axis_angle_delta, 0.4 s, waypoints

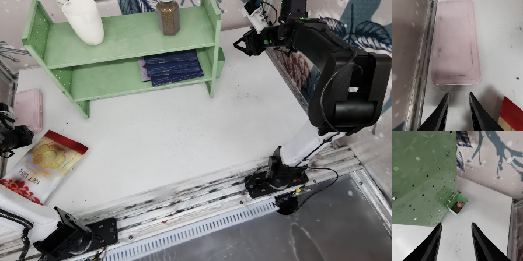R 427 -324 224, 72 43 -55, 51 -86 -1, 50. L 395 476 33, 60 3 -80, 3 -100 -2, 37. Camera -126 7 714, 47 -15 -87, -29 -96 0

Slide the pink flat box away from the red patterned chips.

right position: 0.0 0.0 0.0; rotation: -0.72 -0.55 -0.44 0.1; gripper: 5.0
left position: -0.6 -0.1 -1.0; rotation: -0.64 0.76 -0.10 2.0; gripper: 3.6
